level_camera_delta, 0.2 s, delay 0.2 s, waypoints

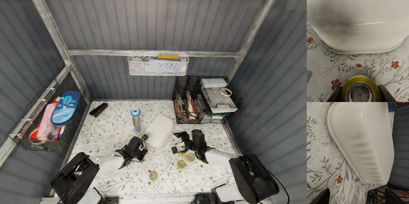R 167 801 388, -60 57 57, -20 -79 58, 73. L -52 842 337, 37 78 51, 81 0 -59, 47. Camera 871, 1 74 67, 100 -2 0

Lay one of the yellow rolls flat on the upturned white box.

R523483479485535522499 L501457503501500499455
